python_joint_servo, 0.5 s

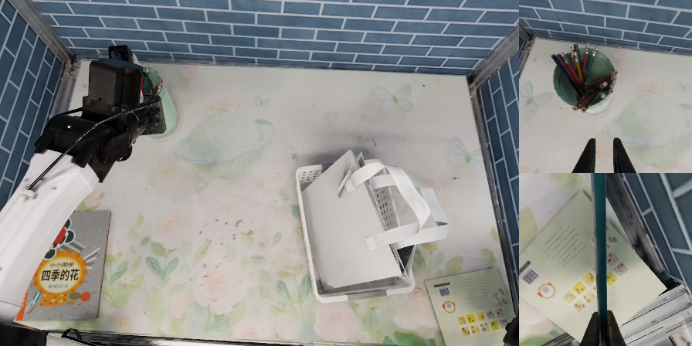R joints -65 71 45 -53 -6 -36, 111 -506 87, 18 -13 -98, -48 -87 3, 5. L joints -12 103 92 -38 -14 -16, 482 240 223, 67 10 -73, 16 -99 1, 16. Camera 147 -1 796, 34 1 -94, 6 -100 1
right.servo_j([-1.127, 1.245, 0.787, -0.927, -0.108, -0.634])
right.gripper.move(0.005)
left.servo_j([-0.208, 1.793, 1.603, -0.663, -0.246, -0.288])
left.gripper.move(0.016)

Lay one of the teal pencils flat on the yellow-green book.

right.servo_j([-1.137, 1.242, 0.781, -0.958, -0.109, -0.644])
right.gripper.move(0.000)
